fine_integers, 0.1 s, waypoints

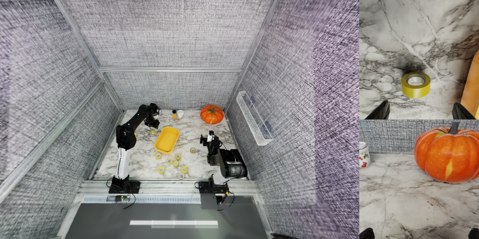R 362 -307 98, 97 1 -24, 1 -100 3, 93. L 449 160 99, 8 0 -100, -33 -94 -2, 67. Camera -123 -70 878, 65 0 -76, 0 -100 0
36221,-30738,9804,24642,430,19288,9254,44943,16032,9880,-30847,5284,-1261,6731

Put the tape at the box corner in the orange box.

36224,-30739,9811,24640,429,19291,9253,44318,17325,8130,-30961,5498,-489,6812
